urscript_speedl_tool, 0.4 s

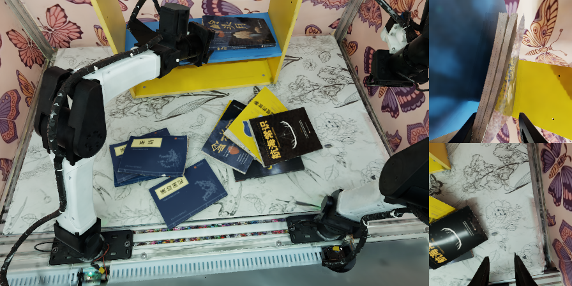R 382 464 423, 3 93 36, 100 0 -8, 27. L -3 517 631, 58 41 70, 26 -91 33, 46. Camera 710, 0 87 49, 100 0 0

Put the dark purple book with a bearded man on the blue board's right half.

speedl(in_tool([0.000, 0.000, 0.000, 0.00, 0.00, 0.00]), a=5) # right
rq_move(177) # right
speedl(in_tool([0.001, 0.000, 0.000, -0.01, 0.00, 0.00]), a=5) # left
rq_move(127) # left
